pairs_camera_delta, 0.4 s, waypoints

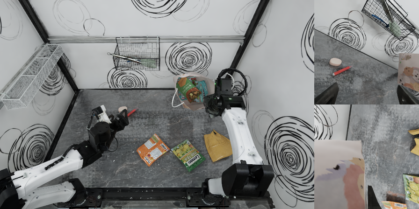R 255 8 783, -2 4 100, 29 96 -3, 4. L -192 49 764, 16 -64 75, 83 -33 -46, 88. Camera 879, 0 -64 -77

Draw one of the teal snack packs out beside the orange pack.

R: position x=+3 y=-53 z=-25 rotation rx=+13.7 ry=+7.9 rz=-1.9 grip=-2 | L: position x=+51 y=-13 z=-37 rotation rx=-4.1 ry=+9.2 rz=-9.2 grip=-1
